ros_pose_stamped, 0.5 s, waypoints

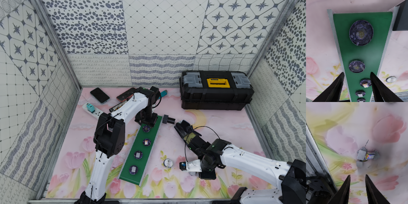R 144 -176 55, -1 -1 -100, 100 -6 -1, 30. L 389 90 80, -1 1 -100, -34 -94 -1, 56. Camera -111 59 887, 64 0 -77, 0 -100 0
right_pose: {position: {x: 0.1439, y: -0.1757, z: 0.0552}, orientation: {x: 0.726, y: 0.687, z: -0.007, w: 0.003}}
right_gripper: {position: 0.0303}
left_pose: {position: {x: 0.3895, y: 0.0902, z: 0.0805}, orientation: {x: -0.985, y: 0.173, z: 0.006, w: 0.005}}
left_gripper: {position: 0.0562}

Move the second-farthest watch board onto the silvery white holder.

right_pose: {position: {x: 0.1484, y: -0.1745, z: 0.0407}, orientation: {x: 0.691, y: 0.723, z: -0.003, w: 0.001}}
right_gripper: {position: 0.0299}
left_pose: {position: {x: 0.3893, y: 0.0909, z: 0.0797}, orientation: {x: -0.985, y: 0.174, z: 0.006, w: 0.005}}
left_gripper: {position: 0.0566}
